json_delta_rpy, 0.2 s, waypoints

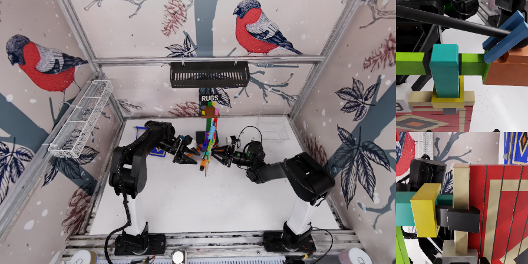R 339 -11 180, 30 95 0, 1 -1 -100, 25. L 299 72 196, -28 -89 -36, -95 30 0, 39. Camera -126 65 876, 65 -1 -76, -2 -100 -1

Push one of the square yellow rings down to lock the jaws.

{"right": {"position": {"x": -2.0, "y": 0.0, "z": -6.0}, "rotation": {"roll": -0.3, "pitch": 1.0, "yaw": 0.5}, "grip": 0.00}, "left": {"position": {"x": 8.1, "y": 3.9, "z": 14.0}, "rotation": {"roll": -3.3, "pitch": 1.1, "yaw": 1.4}, "grip": 0.44}}
